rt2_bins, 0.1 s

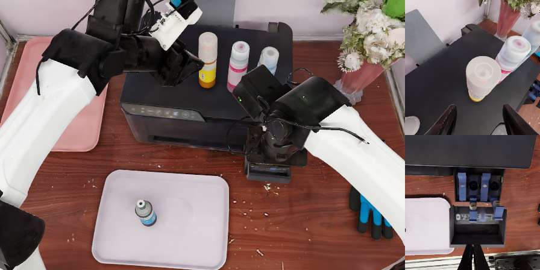R 272 -135 194, 17 -3 -99, -11 -99 2, 0. L 443 23 297, 46 -66 -60, -81 -59 3, 54. Camera -4 1 830, 46 -1 -89, -1 -100 0

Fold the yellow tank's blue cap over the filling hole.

0 128 128 128 128 128 128 255 127 129 129 128 128 128 111
